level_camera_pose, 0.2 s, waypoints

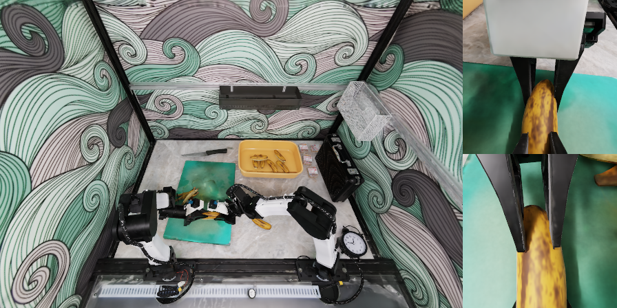R -66 863 352, -75 66 1, 2 1 100, 23. L -118 838 351, 91 41 8, 8 1 -100, 16. Camera 892, 0 76 65, 100 0 0
R483716338425566501502501600023 L470709338591541508508501400016

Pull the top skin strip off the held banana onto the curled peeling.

R483716338425566500502501600021 L465706336591541508508501400013
